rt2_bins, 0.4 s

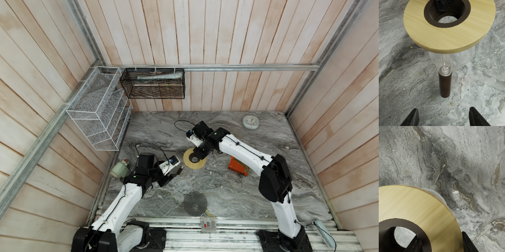R 374 53 120, 24 28 -93, 74 -67 -1, 40. L 273 189 116, 47 -54 -70, -82 -56 -12, 53. Camera -65 73 892, 62 4 -78, 2 -100 -3

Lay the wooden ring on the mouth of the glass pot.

0 128 128 124 128 128 128 175 128 128 128 128 128 128 108
